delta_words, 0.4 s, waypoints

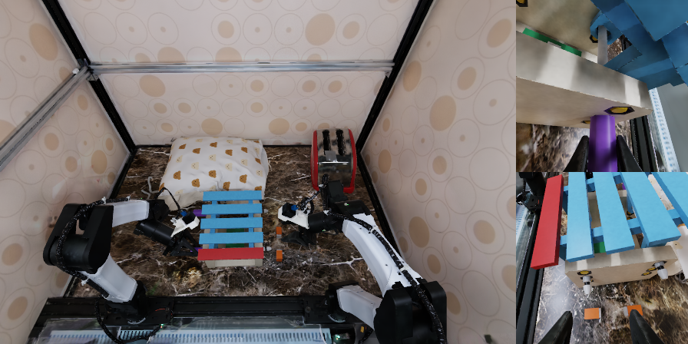R 87 690 343, -78 62 8, 10 -1 100, 55. L -206 779 317, 84 48 -25, 2 -50 -87, 24. Camera 866, 0 76 64, 100 0 0

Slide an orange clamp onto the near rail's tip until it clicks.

R right 14 down 111 near 13 tipnear 1 ccw 4 tipleft 7 open 1 L right 0 tipaway 0 close 2
